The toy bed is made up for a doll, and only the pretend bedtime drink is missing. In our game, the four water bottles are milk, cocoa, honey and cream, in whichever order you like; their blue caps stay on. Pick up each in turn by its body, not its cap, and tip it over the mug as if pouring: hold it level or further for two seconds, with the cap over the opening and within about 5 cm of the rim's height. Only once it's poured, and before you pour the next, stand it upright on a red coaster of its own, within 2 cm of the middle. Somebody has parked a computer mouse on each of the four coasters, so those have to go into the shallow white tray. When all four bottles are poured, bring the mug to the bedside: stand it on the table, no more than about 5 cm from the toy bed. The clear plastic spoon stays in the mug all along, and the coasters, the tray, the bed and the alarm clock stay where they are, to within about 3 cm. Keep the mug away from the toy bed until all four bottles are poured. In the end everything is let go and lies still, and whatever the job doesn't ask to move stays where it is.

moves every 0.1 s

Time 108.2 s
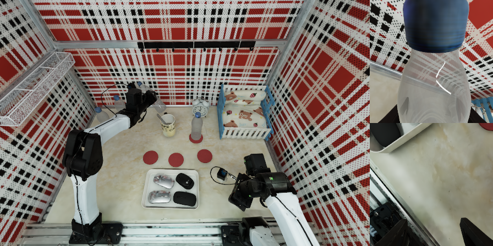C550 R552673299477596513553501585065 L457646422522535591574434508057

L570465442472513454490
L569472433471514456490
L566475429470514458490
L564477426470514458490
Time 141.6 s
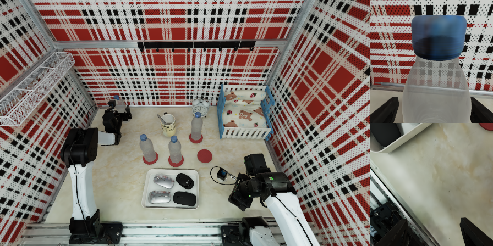C550 R552673299477596513553501585065 L402671425488507599599498513085

L501506501
L501506501
L501506501
L501506501
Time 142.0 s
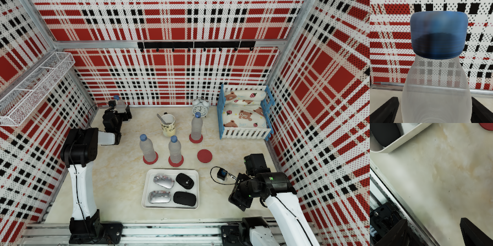C550 R552673299477596513553501585065 L402671426488508599599498512085

L501505501
L500503501
L500502500
hold
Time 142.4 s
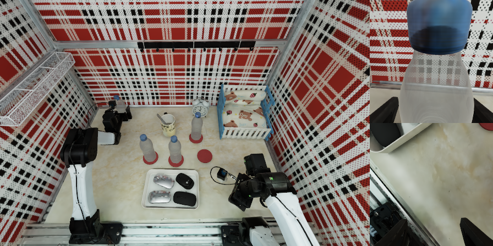C550 R552673299477596513553501585065 L402672426489509599599498511085

hold
hold
hold
L500500500501499500460
L500500500501499500460
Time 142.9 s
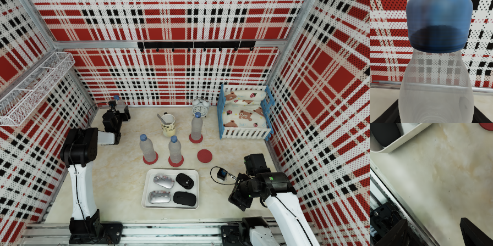C550 R552673299477596513553501585065 L403672426489509599599498511062

L500500500501499500460
L500500500500499500460
L500500500500499500460
L500500500500499500460
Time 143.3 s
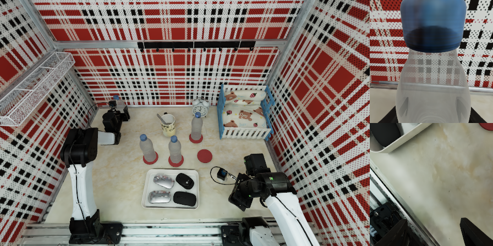C550 R552673299477596513553501585065 L403672426489509599599498511058

L500502500498500500490
L500503499496500500490
L500496499493499496490
L500489498490498493490
L512481496485496482490
L524474494482495472490
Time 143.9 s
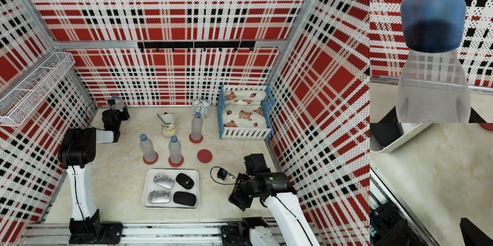C550 R552673299477596513553501585065 L402672426487519597599492515057

L549461493482495463490
L573448493484497458490
L585435491487497454490
L584425489489496453490
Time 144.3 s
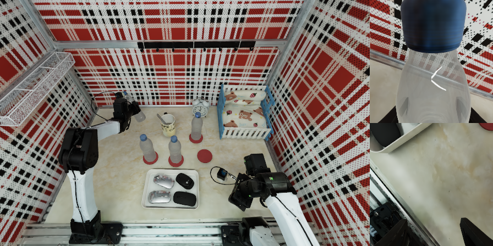C550 R552673299477596513553501585065 L422668426495541591592465520057

L579424485488495453490
L576427480486495453490
L576439467481500456490
L576450456477504458490
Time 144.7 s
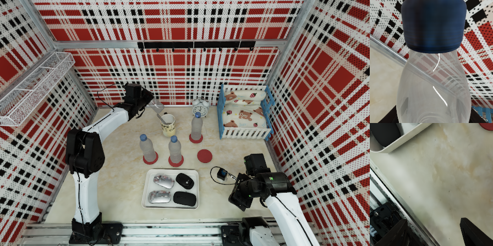C550 R552673299477596513553501585065 L452650423515552584567432530057

L576465441473509463490
L574472431471512466490
L570475425470513468490
L567471423471513468490
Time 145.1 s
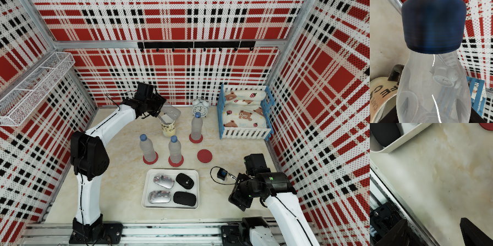C550 R552673299477596513553501585065 L472652408537567565552427545057

L564467428473510468490
L562466434475508468490
L551475447480505474490
L540487458484504480490
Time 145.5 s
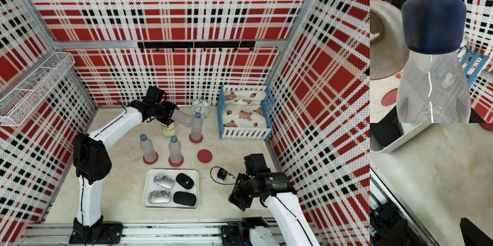C550 R552673299477596513553501585065 L493654390559570540538432563057

L523495470489502487490
L512495480494501490490
L507489487498501492490
L505484490501501493490
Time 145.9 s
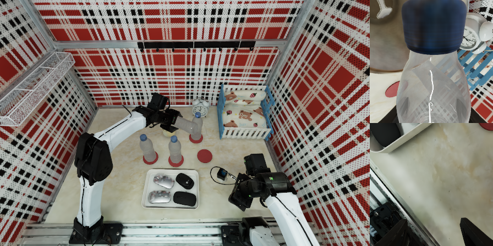C550 R552673299477596513553501585065 L496662385562571532535438570057

L504478492502501493490
L503478491501501494490
L502478491500501495490
L502478490500501495490
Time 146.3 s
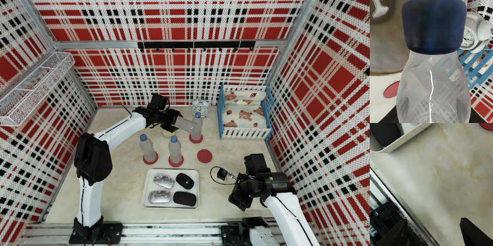C550 R552673299477596513553501585065 L496662385563570533535436569057

L502478490500501495490
L502478490500501495490
L502479492500501495490
L502479494501501496490
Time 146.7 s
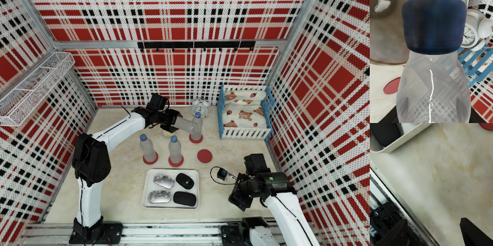C550 R552673299477596513553501585065 L496659383565569532533437570057

L502483497502501497490
L501491499
hold
L500503501
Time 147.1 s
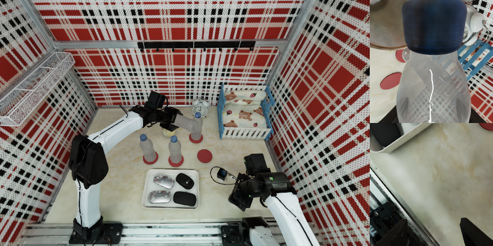C550 R552673299477596513553501585065 L497655382567567533532435569057

L500503501
L500503501
L500503501
L500503501
L500503501
L500503501
L500503501
L500503501
L500503501
L500503501
L500503501
L500503501
L500503501
L500503501
L500503501
L500503501
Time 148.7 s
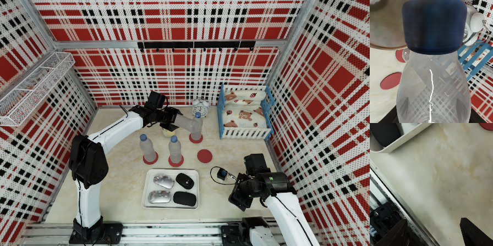C550 R552673299477596513553501585065 L497655382567567533532435569057

L500502501
L500503501
L500502501
L500503501
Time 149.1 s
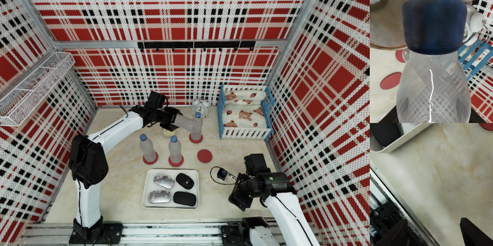C550 R552673299477596513553501585065 L497655382567567533532435569057

L500502501
L500502501
hold
hold
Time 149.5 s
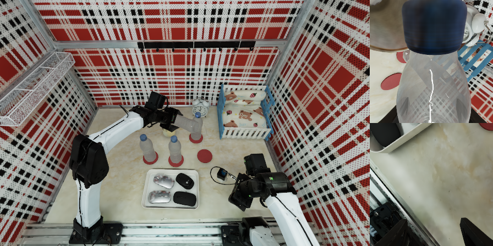C550 R552673299477596513553501585065 L497656382566567532532435569057

hold
hold
hold
hold
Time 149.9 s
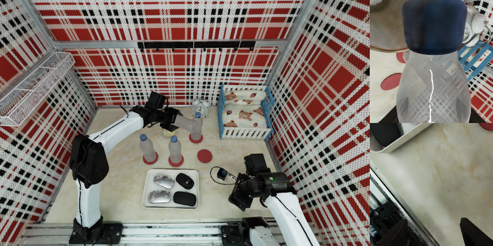C550 R552673299477596513553501585065 L497656382566568532532435569057

hold
hold
hold
hold
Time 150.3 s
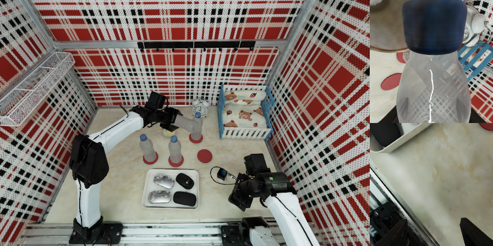C550 R552673299477596513553501585065 L497656382566568532532435569057

hold
L497500497499501502490
L495501494498501505490
L494485498509505512490
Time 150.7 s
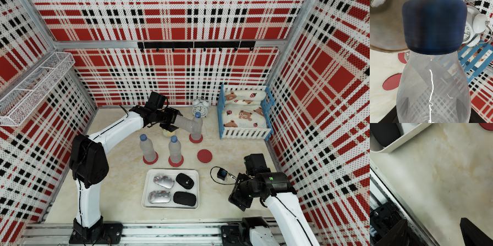C550 R552673299477596513553501585065 L496656382565569532535436568057

L495467504521509517490
L505449504534513523490
L513441500542514527490
L526437493549512529490
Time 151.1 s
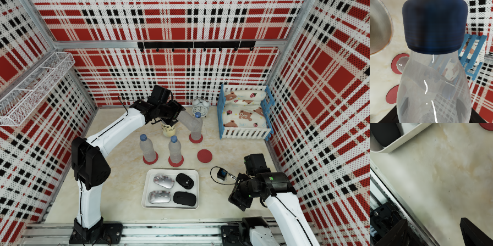C550 R552673299477596513553501585065 L500645384555569546556428541057

L535430490554510528490
L542427485560508524490
L546423483564507519490
L538440479563505517490
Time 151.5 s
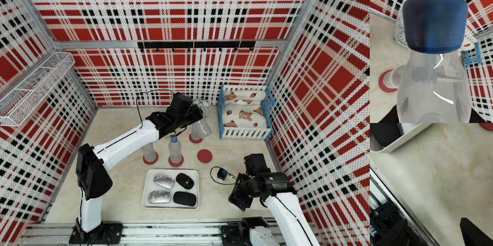C550 R552673299477596513553501585065 L519636375550554568578437493057

L532454479561504515490
L520473479558502514490
L512479479556501512490
L506483479553501509490
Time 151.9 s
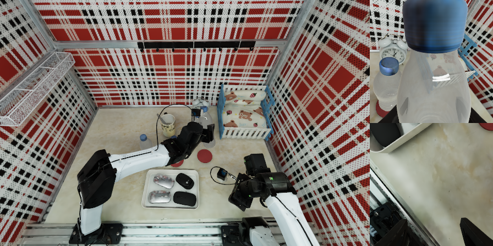C550 R552673299477596513553501585065 L529644365551529581585469458057

L504486479551502507490
L504508482538502505490
L503535484525501506490
L500539490514500504490
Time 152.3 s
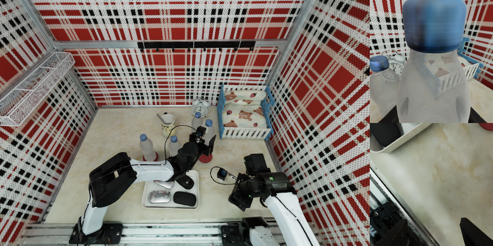C550 R552673299477596513553501585065 L532655359554509584584494447058

L497531496509499501490
L496513499507499497490
L497502500506498495490
L496499500504498495490
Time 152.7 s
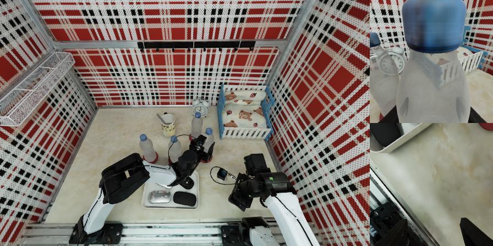C550 R552673299477596513553501585065 L532665359554507584584499446058

L496502500503498497490
L497507499501499498490
L498511498500500500490
L499514497499501501490
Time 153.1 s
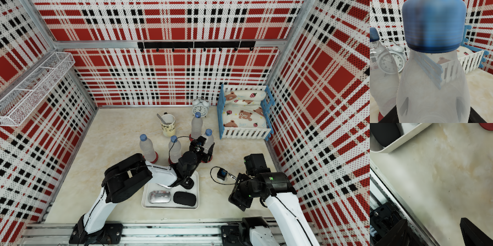C550 R552673299477596513553501585065 L532667359554507584584498446058

L500516496497502502490
L499512496
L499509496
L498508497
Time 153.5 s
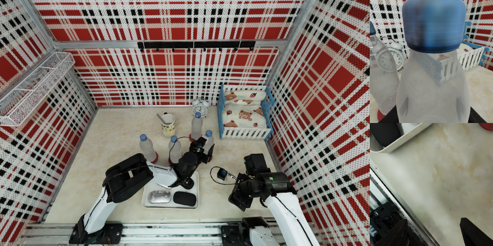C550 R552673299477596513553501585065 L532669358554508584584499446058

L498507497
L498507497
L499505498
L500502499
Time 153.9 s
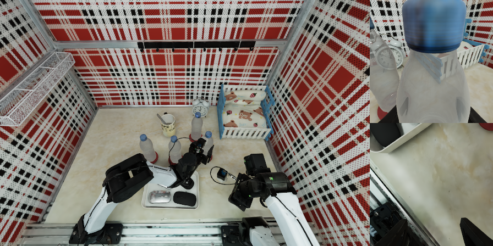C550 R552673299477596513553501585065 L531671358554510583584499446058

hold
hold
R500500500500500500471 L500500500501500499529
R500500500500500500471 L500500500501500500529
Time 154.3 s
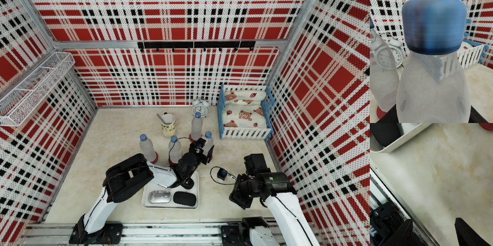C550 R552673299477596513553501585045 L531670358554509583584498445072

R500500500500500500484 L500500500501500500525
L500504500
L500506500
L500506500
L497502498499499501500
L494499496500498499500
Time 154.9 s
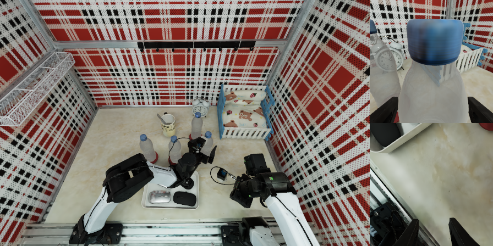C550 R552673299477596513553501585037 L531669358555508583584498445085

L481494481500497499500
L470486468501496498500
L466481446499502500500
L470467433499508499500
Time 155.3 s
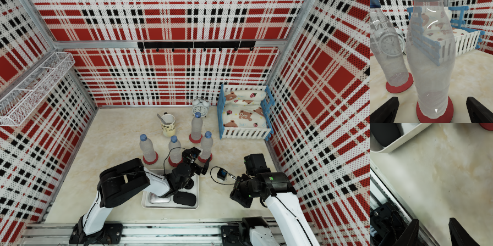C550 R552673299477596513553501585037 L523676344556517581582503443085

R499498506501504501500 L470461430499517498500
R497495511502509502500 L469466432497524499500
R487487526503514504500 L453480442495530502500
R477478541505517506500 L439492449493534506500
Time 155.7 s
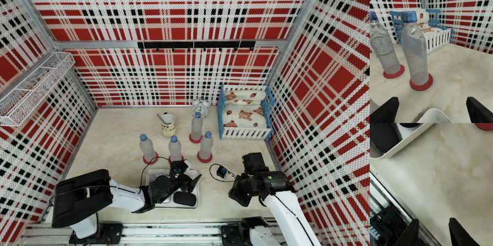C550 R549672302476596514558503581037 L509669322573521565566501425085

R465467557508518506500 L426498462492534506500
R458462565510519506500 L422498469493533504500
R454460568512520505500 L427496475496528501500
R453460569512521505500 L432497475497526499500
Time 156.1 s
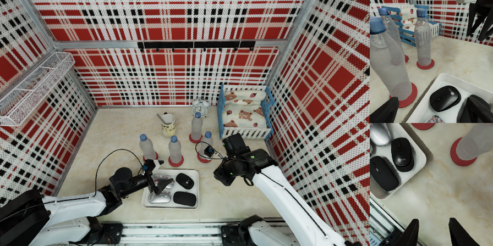C550 R535662319474594522567501574037 L480666319584524548550498414085

R452459569513522506500 L442497481499519499500
R450459569513521506500 L448497487500514498500
R449460571513520508500 L462498491500509499500
R449461573513519509500 L472499495500504499500
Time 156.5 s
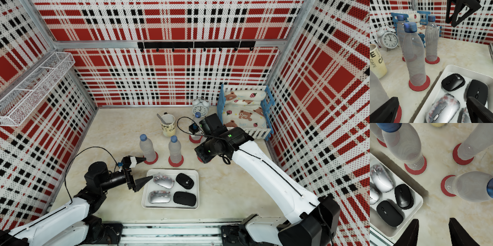C550 R518650338473590534577499564037 L462663321586521546547499412085

R454465582515519511500 L487501492500504500500
R458468588516518512500 L495501492500504500500
R465476595518519514500 L499502493500504500500
R469481600520520515500 L499501495
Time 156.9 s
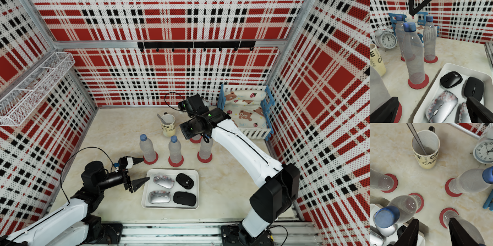C550 R505644360471584547585500553037 L460663319588521543545498410085

R473493598522521514500 L499501496
R475501597523523513500 L498501497
R474513578520520510500 L498501498
R471520563517516507500 L499500498
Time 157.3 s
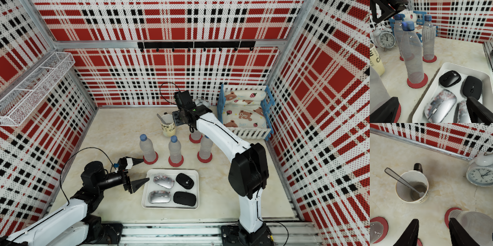C550 R496650385474573563593501537037 L460663319588521542543498410085

R476516541513511505500
R477508527510507504500
R485495518509505504500
R492486516509505504500
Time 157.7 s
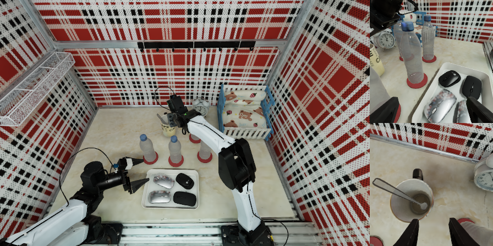C550 R490659392477571567595500532037 L460663318588521542543499410085

R497486515508504503500
R498489513507504503500
R498490512506503503500
R498491511506503502500
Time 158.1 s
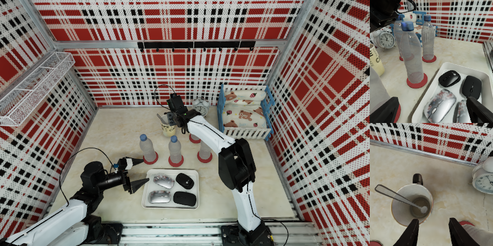C550 R489658393477568569595501530037 L460663318588521542543499410085

R498493509505502502500
R498496507503502501500
R499500504
R500502501
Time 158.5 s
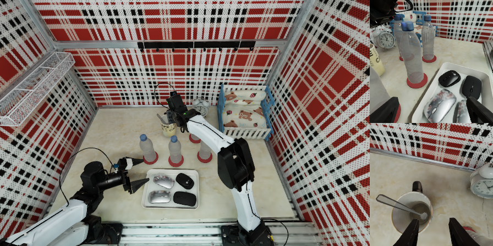C550 R489655396478565573596501528037 L460663318588521542543499410085

R500502499
R500501498
R500501498
R500501498
R500501498
R500501498
R500501498
R500501498
R500501499
hold
R501501499
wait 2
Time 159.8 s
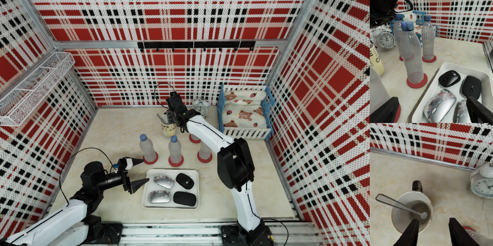C550 R489656396478565573596501528037 L460663318588521542543499410085

hold
R498499502501499501500
R496499505502498502500
R493509512503498502500
R491518519503498502500
R492532525501498501500
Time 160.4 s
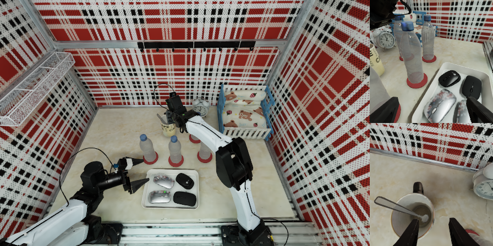C550 R488657397477564573596502528037 L460663318588521542543499410085

R494540527500498500500
R495531523
R498518521502499501500
R498504517503500502500
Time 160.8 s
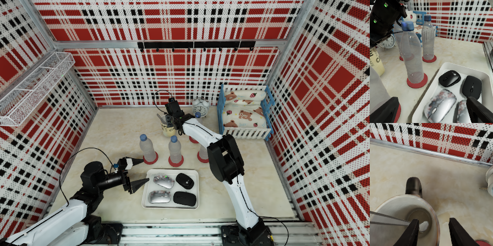C550 R485671402478567571596501529037 L460663318588521542543499410085

R499501514503500501500
R500501510
R501501509
R501499508
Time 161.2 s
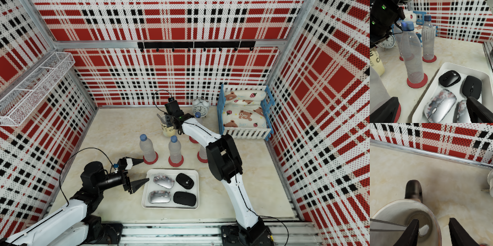C550 R485672403478567571596501529037 L460663318588521542543499410085

R501498508
R502498508
R502498508
R502499506
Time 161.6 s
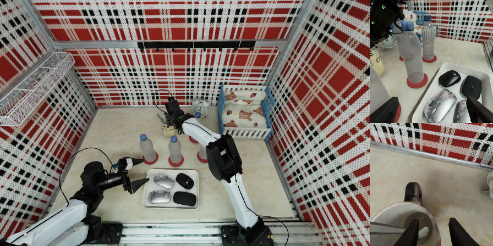C550 R485672404478566572596501529037 L460663318588521542543499410085

R501499505
R500499502
hold
hold
